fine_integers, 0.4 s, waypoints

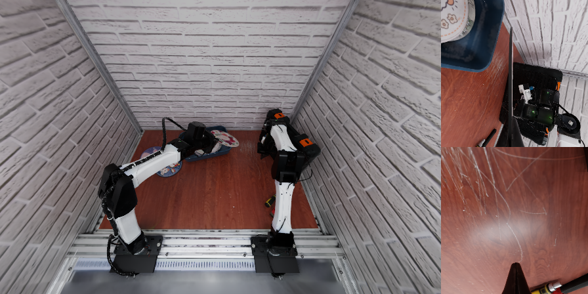R 449 -320 86, -12 9 -99, -18 -98 -7, 0. L 451 -40 240, 62 -59 -51, 36 -36 86, 2. Camera -51 -56 804, 63 -1 -78, 1 -100 1
44906,-32008,8621,-30404,2755,1904,0,45086,-3969,23994,19748,8292,4920,232

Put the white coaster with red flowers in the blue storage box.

43139,-32137,13826,-30404,2596,869,0,51636,4748,24090,20017,8914,4989,0
